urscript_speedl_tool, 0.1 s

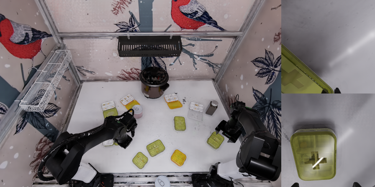R 465 788 344, 3 100 -3, 68 -4 -74, 59. L -101 828 324, 5 100 7, 78 1 -63, 6. Camera 872, 0 76 65, 100 1 0

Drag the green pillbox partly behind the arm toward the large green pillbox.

speedl(in_tool([0.000, 0.000, 0.000, 0.00, 0.00, 0.00]), a=5) # right
rq_move(86) # right
speedl(in_tool([0.093, 0.051, -0.008, -0.34, 0.22, 0.01]), a=5) # left
rq_move(252) # left
